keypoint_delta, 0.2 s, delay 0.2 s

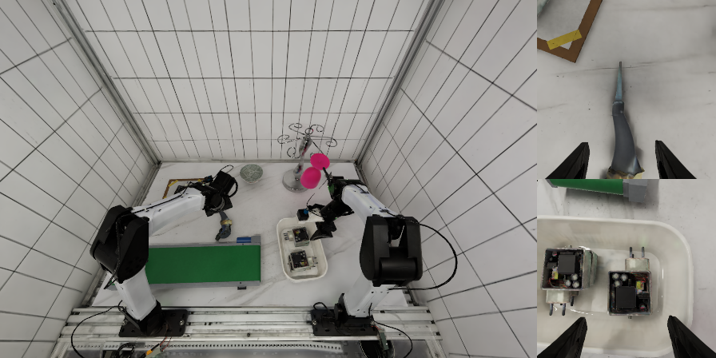R 156 697 340, -52 84 -11, -18 2 98, 77. L -214 713 454, -15 89 44, 92 -4 39, 57. Camera 800, 0 76 65, 100 0 0

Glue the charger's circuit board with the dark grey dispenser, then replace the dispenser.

R500500500501500496500500505 L513503497480507491493500483
